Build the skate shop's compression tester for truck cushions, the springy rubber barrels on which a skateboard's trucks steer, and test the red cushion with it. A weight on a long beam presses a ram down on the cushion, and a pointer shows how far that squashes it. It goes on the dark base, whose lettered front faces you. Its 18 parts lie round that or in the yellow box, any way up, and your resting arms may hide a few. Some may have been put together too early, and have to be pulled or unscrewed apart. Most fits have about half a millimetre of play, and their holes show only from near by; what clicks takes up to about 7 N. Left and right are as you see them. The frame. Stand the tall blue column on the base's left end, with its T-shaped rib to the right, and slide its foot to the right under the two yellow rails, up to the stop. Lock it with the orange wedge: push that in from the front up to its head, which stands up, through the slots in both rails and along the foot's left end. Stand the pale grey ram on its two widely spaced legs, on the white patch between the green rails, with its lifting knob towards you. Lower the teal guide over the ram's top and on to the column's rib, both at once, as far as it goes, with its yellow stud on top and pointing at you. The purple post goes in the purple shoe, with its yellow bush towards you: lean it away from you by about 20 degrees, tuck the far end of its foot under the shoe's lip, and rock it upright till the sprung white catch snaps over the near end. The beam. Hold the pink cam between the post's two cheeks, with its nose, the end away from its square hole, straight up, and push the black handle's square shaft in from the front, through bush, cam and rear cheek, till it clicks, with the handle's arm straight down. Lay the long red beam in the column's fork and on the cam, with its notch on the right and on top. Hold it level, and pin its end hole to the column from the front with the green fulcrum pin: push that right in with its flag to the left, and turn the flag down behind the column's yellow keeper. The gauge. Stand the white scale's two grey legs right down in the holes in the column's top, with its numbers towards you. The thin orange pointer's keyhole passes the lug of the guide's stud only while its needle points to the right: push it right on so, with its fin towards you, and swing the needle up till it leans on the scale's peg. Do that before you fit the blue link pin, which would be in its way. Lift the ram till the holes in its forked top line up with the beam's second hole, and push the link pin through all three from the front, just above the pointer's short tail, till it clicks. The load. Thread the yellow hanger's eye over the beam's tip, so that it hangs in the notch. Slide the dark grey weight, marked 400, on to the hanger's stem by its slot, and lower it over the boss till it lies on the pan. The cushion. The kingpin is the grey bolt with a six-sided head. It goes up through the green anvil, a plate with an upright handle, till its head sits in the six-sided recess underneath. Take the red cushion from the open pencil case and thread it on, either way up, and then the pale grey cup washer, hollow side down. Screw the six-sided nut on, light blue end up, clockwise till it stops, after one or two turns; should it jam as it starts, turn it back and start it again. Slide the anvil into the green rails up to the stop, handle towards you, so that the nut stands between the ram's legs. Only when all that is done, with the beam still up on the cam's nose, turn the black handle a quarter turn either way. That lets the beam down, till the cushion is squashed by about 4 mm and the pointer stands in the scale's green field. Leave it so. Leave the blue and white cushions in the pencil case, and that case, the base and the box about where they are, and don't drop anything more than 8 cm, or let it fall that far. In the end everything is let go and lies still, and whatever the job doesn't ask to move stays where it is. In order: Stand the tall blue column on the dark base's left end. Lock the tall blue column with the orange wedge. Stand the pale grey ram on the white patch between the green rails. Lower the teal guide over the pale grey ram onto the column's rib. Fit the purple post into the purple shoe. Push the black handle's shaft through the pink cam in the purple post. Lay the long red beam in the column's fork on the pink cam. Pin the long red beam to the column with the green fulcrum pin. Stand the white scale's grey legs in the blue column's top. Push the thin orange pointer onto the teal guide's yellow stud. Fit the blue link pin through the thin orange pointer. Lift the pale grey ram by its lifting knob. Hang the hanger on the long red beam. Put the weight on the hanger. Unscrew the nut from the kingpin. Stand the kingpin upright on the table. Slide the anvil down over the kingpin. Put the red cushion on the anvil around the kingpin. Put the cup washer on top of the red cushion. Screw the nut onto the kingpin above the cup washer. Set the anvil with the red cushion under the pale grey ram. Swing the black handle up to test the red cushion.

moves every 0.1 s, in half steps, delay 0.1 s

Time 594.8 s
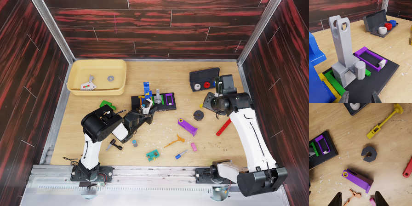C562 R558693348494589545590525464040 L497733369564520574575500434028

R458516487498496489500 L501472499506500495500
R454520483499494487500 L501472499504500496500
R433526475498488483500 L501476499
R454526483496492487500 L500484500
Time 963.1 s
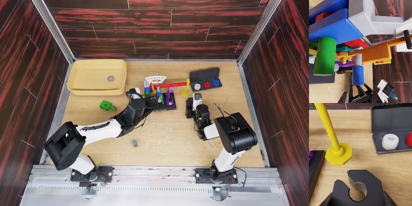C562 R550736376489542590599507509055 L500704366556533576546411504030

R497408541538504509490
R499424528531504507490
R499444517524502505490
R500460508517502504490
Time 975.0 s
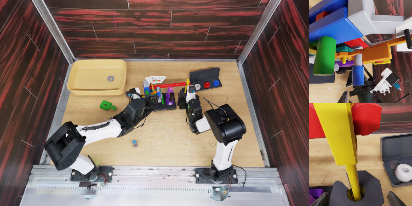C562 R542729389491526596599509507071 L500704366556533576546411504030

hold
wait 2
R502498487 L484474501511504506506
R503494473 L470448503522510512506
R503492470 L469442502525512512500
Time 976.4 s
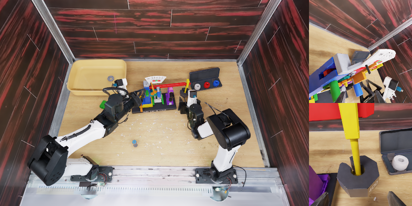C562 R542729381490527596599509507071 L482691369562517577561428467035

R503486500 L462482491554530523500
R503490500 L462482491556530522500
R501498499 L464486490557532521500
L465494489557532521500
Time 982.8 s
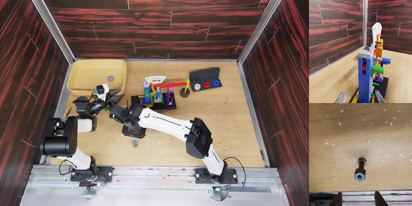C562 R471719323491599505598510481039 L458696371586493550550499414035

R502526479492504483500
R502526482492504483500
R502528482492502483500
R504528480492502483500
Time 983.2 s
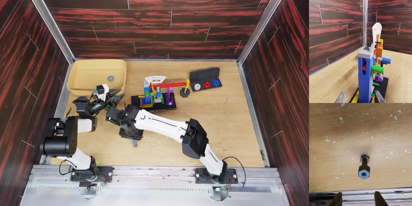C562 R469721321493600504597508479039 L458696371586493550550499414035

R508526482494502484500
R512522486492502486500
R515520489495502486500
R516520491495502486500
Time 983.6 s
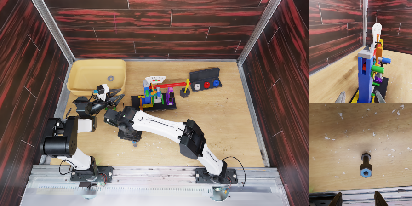C562 R468722320494600502597507479039 L458696371586493550550499414035

R514520492495500486500
R514520492495500486500
R513518493496500487500
R512510495498500491500
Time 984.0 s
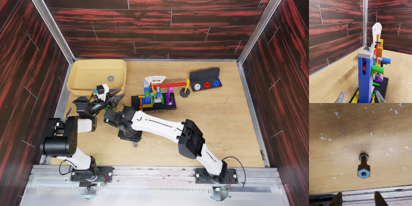C562 R469723319497600501598503478039 L458696371586493550550499414035

R507502496
hold
hold
hold
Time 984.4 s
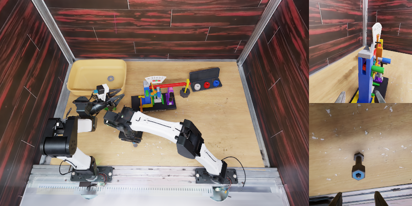C562 R470724319500600500598500478039 L458696371586493550550499414035

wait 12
R499518501
R499532501
R501542501
R499528501
R494520503
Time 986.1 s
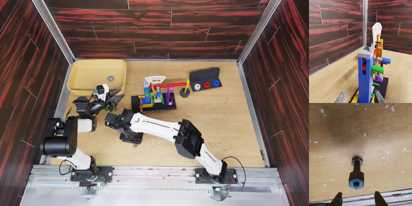C562 R471729318502600499598498478039 L458696371586493550550499414035

R494516503
R497520503
R499520501
R499518501
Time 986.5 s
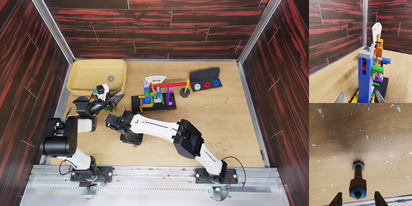C562 R470733319501600500598499478039 L458696371586493550550499414035

R499518501
R500520500
R500514500
R503510500
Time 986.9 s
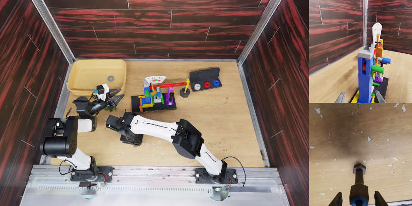C562 R470735319500600500598500478039 L458696371586493550550499414035

R501506499
R503504500
R503502500
R504502499
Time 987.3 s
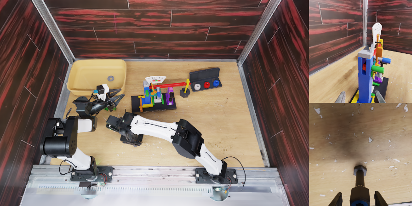C562 R470736319500600500598500478039 L458696371586493550550499414035

R504502499
hold
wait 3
R500498500499500501494
R499498501499500501494
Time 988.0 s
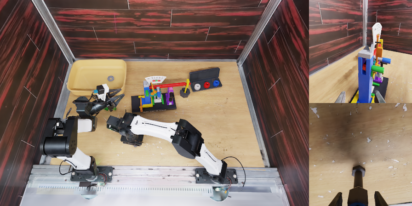C562 R470736319500600500598500478039 L458696371586493550550499414035

R499498501499500501488
R497498500499500501488
R499498499499500501488
R499498499499500501488
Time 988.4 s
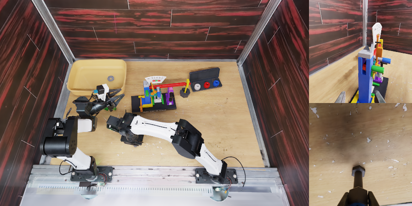C562 R470736319500600500598500478022 L458696371586493550550499414035

R499498499500500500489
R499498499500500500494
R499474499500500500494
R500448500499500501494
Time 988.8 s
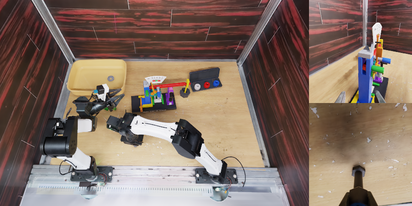C562 R470736319500600500598500478021 L458696371586493550550499414035

R510424507500502508504
R522412515498502515500
R532418514497502514500
R540420523496504520500
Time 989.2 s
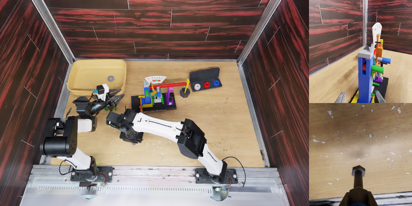C562 R470726320494600501597506478021 L458696371586493550550499414035

R543432523493504522500
R543440523493502525500
R537436531494502532500
R533434535497502538500
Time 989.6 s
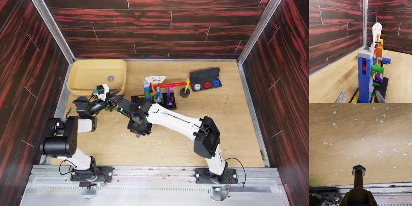C562 R478714325483599499595516473021 L458696371586493550550499414035

R524444529497500535500
R524446532497500538500 L517500474501514501500
R524448535495500542500 L533502448500526503500
R516460529496500537500 L535502443500528503500
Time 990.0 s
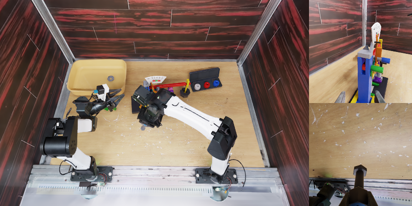C562 R486705331467595499590531468021 L458697370587494549549498413035

R518452532498500540500 L541498430501536501500
R518446535500498544500 L544492421504540502500
R513454526500496538500 L538490429504536502500
R517444533501498540500 L544486424506538500500
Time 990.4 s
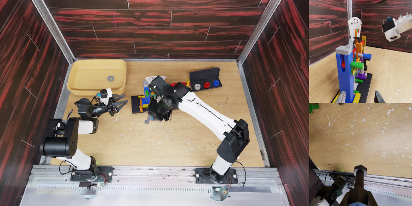C562 R492698336452588499582544463021 L463699361594496535535496406035

R514442530500496541500 L548486426507538499500
R513446526498496540500 L548488426506536500500
R505460517500496530500 L547488435506530500500
R493476504502492520500 L540488449506524500500
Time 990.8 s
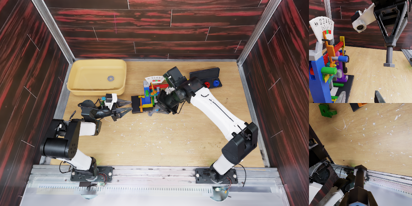C562 R498691342439579501572556459021 L470698352598496518518497402035

R485486498502492514500 L537490458504518499500
R483490496502492511500 L530492467503514500500
R486492499502494509500 L525492474503512500500
R487492501504494507500 L521492478503510500500
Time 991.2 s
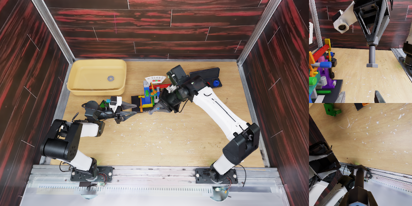C562 R498690343436577500570559460021 L476698347600496508508497400035

R489492502504496507500 L519490480504508499500
R493494501503496506500 L518490481504508499500
R494498500 L519488482504508499500
L518488484504508499500
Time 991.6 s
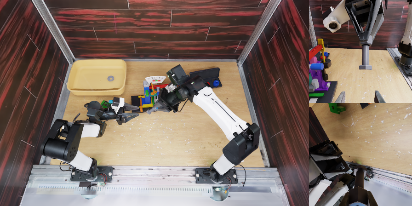C562 R497689343433574499569562462021 L478698344600496504504496400035

L513490488504506499500
L509488492506504497500
L506488495506502497500
L506490495507502499500
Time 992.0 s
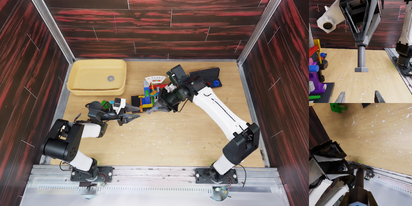C562 R497688343433574499569562463021 L479698343600496502502496400035

L506490495506502500500
L506490495
L504490496
L503490497
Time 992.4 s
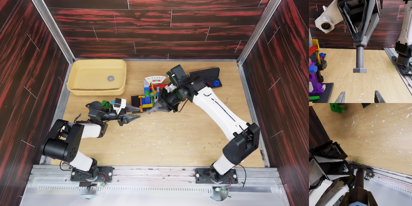C562 R497689343433574499569562462021 L480698342600496502501497400035

L503492500
L501494501
L500496503
hold
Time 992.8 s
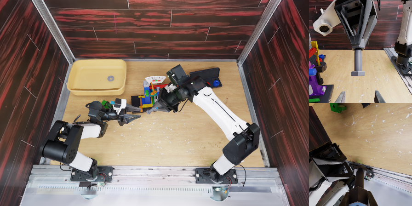C562 R497689343433574499569562462021 L480697342600496501501499400035

hold
hold
L515498502500500497500
L527498503
L535498503499498496500
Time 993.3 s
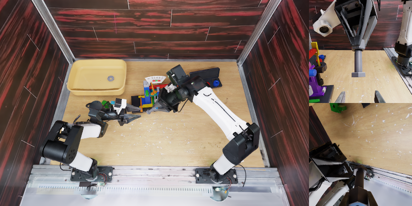C562 R497689343433574499569562463021 L481697342600496500500499400035

L525504507
L519506509496496498500
L518504511
L519504509
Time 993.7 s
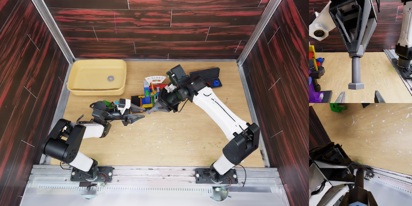C562 R497689343433574499569562463021 L485696341600495500500500400035

L520506506
L520512506494498500500
L520512506494496500500
L515512508494496500500
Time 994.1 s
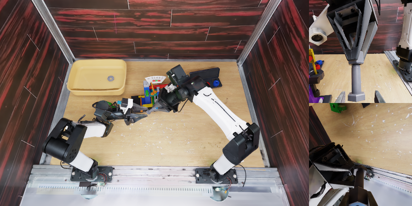C562 R497689343433574499569562463021 L488695341600494500500501400035

L508508509
L502508509
L503510506
L503510506
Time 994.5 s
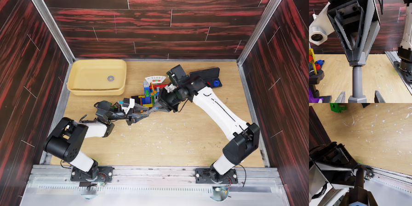C562 R497689343433574499569562463021 L490695342600494501501500400035

L501510504
L503508503
L500500500
hold
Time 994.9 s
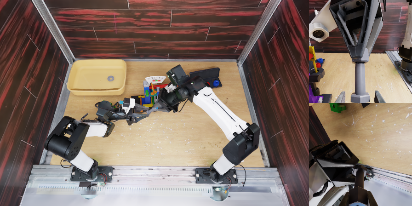C562 R497689343433574499569562462021 L490697342600494502502499400035

hold
hold
hold
hold
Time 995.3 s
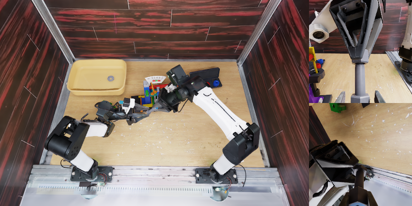C562 R497689343433574499569562462021 L490696342600494502502499400035

L500502500499502501465
L500502500499502501465
L500502500499500501481
L500502500499500501481
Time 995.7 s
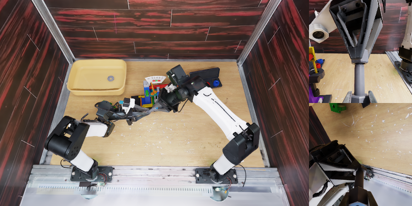C562 R497689343433574499569562462021 L490696342600494502502499400020

L500502500499500501481
hold
R503498500 L499500499498500507490
R503494500 L497498500498500513490
R503494500 L496498498498500513490
R503494500 L499500499500500508490
R503494500
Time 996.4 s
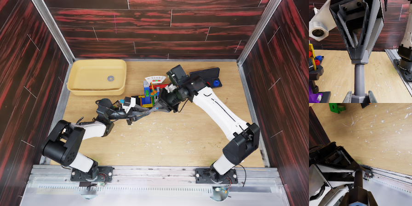C562 R497689343433574499569562462021 L490696342600498502502496400020

R501494501
R501492501
R499492501
R497492500
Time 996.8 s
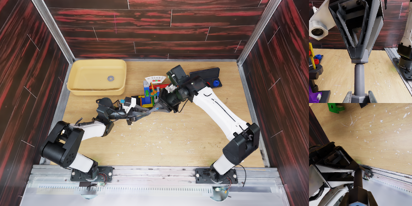C562 R497689342434575499570561462021 L490696342600499501501497400020

R497492500
R497492500
R497494500
R497494500
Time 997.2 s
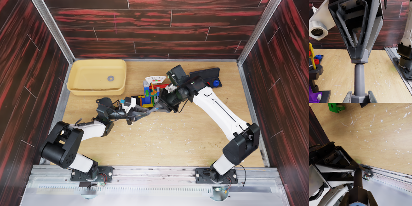C562 R497689342434575499570561462021 L490696342600500501501497400020

R499496501
R499496501
R497496500
R497496500
R497496500
R499496501
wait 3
L500504500
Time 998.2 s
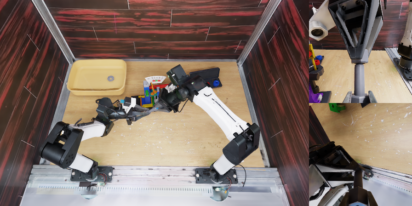C562 R497688342433575499569561463021 L490696342600499501501498400020

hold
L500504500
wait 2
R497500500530468500500 L500504500
R497500500559436500500 L499504501
R499500501585410501500 L500504500
R500500503596396501500 L500504500
R500500503603390500500 L500504500
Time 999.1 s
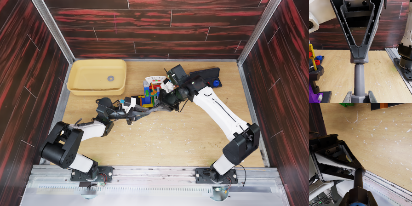C562 R497688342433575499575567499021 L490696342600499501501498400020

R499500501606386500500
R499500501609384500500
R500500503609384500500
R500500503609382500500
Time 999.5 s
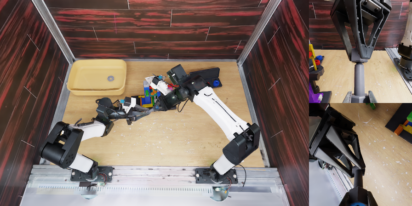C562 R497688343433575499555550567021 L490696342600499501501498400020

R500500503609382500500
R499502501609382500500
R497502503609382500500
R497504503609382500500
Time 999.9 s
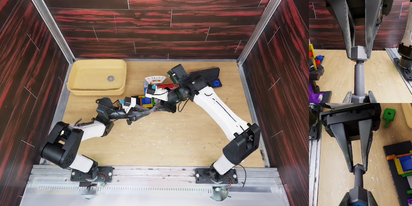C562 R498688343434575499505506600021 L490696342600499502502498400020

R496504501609382500500
R496504501609382500500
R496504501609382500500
R496504501579416500500
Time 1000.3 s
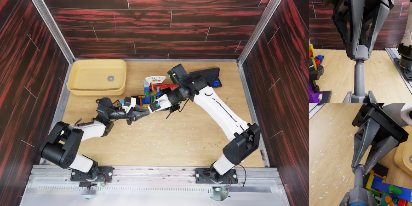C562 R498688343434575499458463583021 L490696342600499502502498400020

R496504501550448501500
R496504501525474501500
R496504501513486502500
R496504501507494502500
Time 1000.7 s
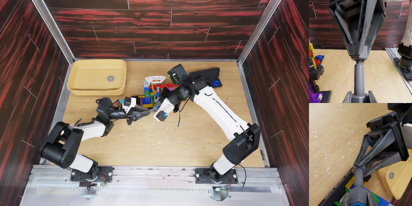C562 R498687343434575500434442548021 L490696342600499502502498400020

R496504501
R496504501
R496504501
R496502501
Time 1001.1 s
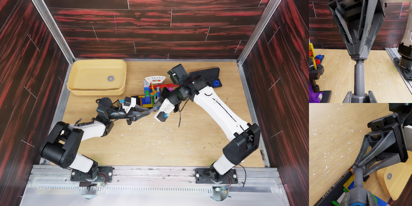C562 R498688343433575500433441545021 L490696342600500502502497400020

R496502498
hold
hold
hold
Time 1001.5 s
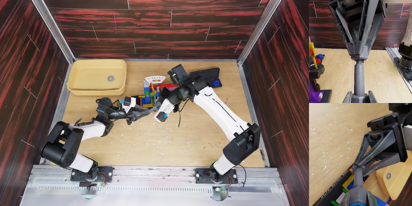C562 R497688343433574500434440545021 L490697343600500502502497400020

hold
hold
hold
hold
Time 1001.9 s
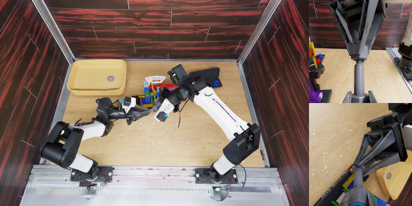C562 R497688343433574500434440545021 L490697343600500502502497400020

R499500499499498499520
R499500499500498500520
R504502499499500499513 L499496499
R515508505496504493500 L500490500506500497490
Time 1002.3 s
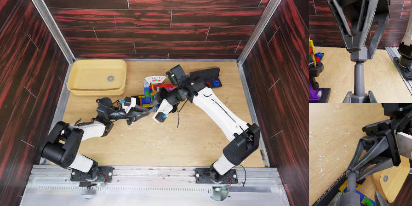C562 R495687342431572499435438543040 L490697342600501502502495400020

R515508505496504493500 L500492500506500497490
R514508503496504493500 L500492500506500497490
R513510502469532493500 L500492500
R511510503442560493500 L500492500
